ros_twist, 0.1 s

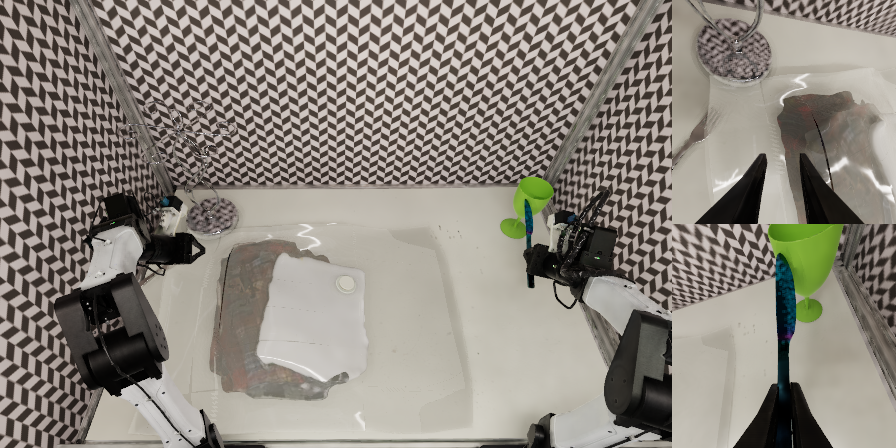R 409 -385 121, 74 9 -66, -9 -97 -24, 14. L 415 400 133, 50 -35 -79, -17 -94 31, 33. Camera -109 67 878, 63 0 -78, 0 -100 0

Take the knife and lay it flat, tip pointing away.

right_twist: {linear: {x: -0.084, y: -0.103, z: -0.028}, angular: {x: -0.29, y: 0.21, z: 0.01}}
right_gripper: {position: 0.000}
left_twist: {linear: {x: 0.016, y: 0.105, z: -0.031}, angular: {x: 0.36, y: -0.02, z: -0.05}}
left_gripper: {position: 0.034}
